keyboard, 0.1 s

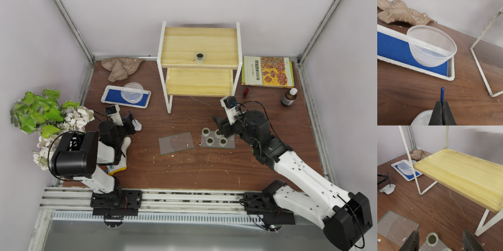R 103 726 421, -55 37 75, 81 -1 59, 51. L -284 886 504, 21 35 91, 94 -34 -8, 2. Camera 949, -2 89 46, 100 2 0

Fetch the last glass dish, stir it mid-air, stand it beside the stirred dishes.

R> a5 r13 w4 e2 L> x2
